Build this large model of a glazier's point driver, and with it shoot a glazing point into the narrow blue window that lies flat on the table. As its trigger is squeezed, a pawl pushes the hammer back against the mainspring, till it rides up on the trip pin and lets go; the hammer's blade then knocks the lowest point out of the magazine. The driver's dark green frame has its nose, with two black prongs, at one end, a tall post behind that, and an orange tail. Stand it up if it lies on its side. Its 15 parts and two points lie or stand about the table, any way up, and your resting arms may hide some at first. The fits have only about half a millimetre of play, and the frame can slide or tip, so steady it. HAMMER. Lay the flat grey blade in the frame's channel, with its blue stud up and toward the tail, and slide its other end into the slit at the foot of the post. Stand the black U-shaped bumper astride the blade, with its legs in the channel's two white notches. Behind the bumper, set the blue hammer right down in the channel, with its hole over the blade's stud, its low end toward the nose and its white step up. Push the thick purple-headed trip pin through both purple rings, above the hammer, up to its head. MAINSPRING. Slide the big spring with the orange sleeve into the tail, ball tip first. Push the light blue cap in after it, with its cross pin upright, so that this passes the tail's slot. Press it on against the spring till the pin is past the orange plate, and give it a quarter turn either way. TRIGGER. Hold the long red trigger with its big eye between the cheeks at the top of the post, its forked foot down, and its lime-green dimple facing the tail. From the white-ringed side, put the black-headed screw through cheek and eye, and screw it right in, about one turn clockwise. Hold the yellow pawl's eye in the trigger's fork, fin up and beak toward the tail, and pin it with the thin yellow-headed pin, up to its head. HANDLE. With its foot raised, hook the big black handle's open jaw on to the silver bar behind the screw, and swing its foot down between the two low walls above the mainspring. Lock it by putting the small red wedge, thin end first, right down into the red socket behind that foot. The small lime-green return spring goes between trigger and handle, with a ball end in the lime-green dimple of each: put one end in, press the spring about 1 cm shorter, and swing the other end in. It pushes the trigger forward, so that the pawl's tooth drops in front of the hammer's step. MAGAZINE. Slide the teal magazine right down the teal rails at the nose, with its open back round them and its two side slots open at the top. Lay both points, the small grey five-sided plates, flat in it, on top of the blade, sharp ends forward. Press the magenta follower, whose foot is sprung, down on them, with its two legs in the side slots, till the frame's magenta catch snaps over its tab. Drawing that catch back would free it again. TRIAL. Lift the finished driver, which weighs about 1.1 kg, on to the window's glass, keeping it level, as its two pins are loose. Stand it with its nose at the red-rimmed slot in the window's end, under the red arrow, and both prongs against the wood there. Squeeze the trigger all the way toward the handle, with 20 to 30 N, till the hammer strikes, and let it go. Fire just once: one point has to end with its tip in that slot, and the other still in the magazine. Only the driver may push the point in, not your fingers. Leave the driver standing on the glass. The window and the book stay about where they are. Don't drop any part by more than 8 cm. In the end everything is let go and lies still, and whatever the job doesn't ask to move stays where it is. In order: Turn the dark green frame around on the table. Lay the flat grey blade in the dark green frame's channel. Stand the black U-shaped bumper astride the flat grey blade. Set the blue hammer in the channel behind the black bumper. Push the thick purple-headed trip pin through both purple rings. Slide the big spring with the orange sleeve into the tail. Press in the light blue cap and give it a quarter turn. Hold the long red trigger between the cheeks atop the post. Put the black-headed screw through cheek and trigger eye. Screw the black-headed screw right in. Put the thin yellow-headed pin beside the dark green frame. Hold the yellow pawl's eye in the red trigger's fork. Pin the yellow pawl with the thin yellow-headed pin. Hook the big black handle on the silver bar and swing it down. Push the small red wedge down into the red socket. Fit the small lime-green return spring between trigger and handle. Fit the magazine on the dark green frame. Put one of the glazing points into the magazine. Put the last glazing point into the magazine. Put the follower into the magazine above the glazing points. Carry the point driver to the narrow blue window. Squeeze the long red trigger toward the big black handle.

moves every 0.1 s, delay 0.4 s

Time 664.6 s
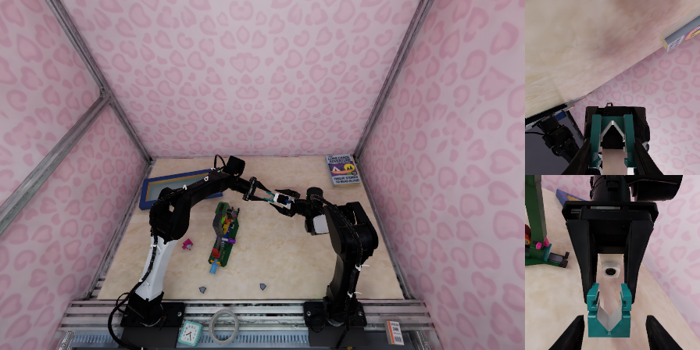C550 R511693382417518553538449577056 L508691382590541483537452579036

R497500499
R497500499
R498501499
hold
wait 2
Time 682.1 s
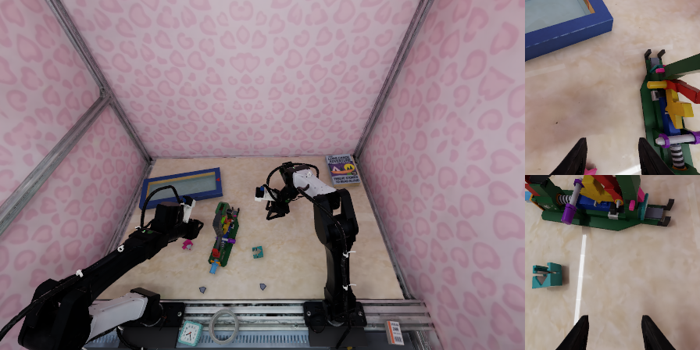C550 R505700365440578481495519598048 L436698352527576559595487473048

R500498501494501506500
R499498499495501505500
R499498496496501504500
R499497495496500503500
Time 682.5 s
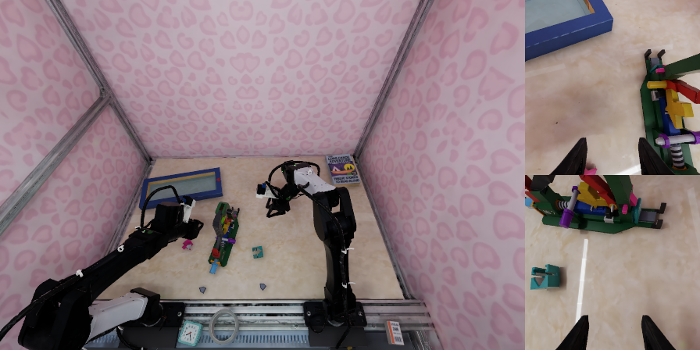C550 R505701368438576480496522598048 L436698352527576559595487473048

R499498495496500503500
R499498495496500503500
R499499496497500503500
R500499497
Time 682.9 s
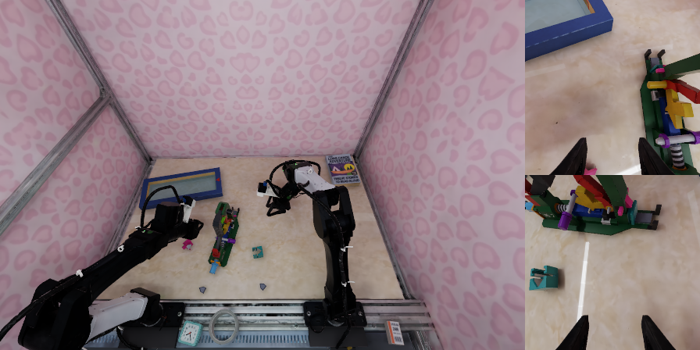C550 R505701369436574480496523597048 L436698352527576559595487473048

R500500498
hold
hold
hold
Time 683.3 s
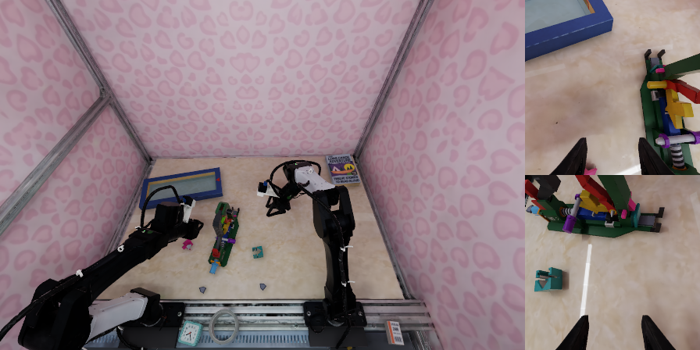C550 R505700369434572478495525597048 L436698352527576559595487473048

hold
hold
hold
hold
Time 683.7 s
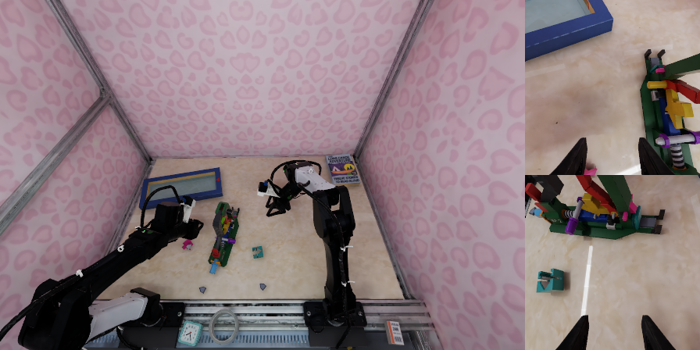C550 R505700368434571478495525597048 L436698352527576559595487473048

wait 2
L501496494499503501500
L501491487497506503500
L502481474495511507500
L504471464494516510500
L504469454492520512500
L502474448489521515500
L499480442486522517506
L498482440485522518506
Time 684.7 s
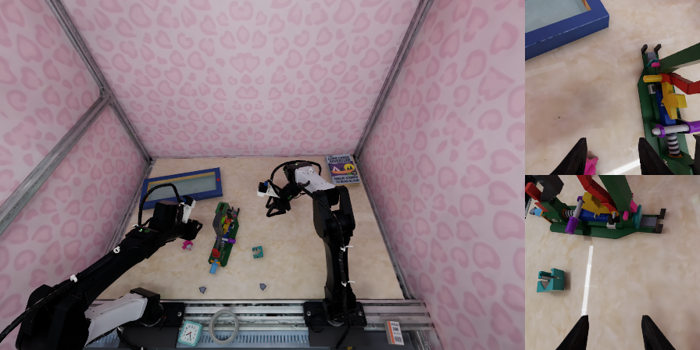C550 R505700368434571477495526596048 L437692348528579555594491466048

L501484444486521518505
L505487447486520518500
L501496462489513514500
L508504473490510514500
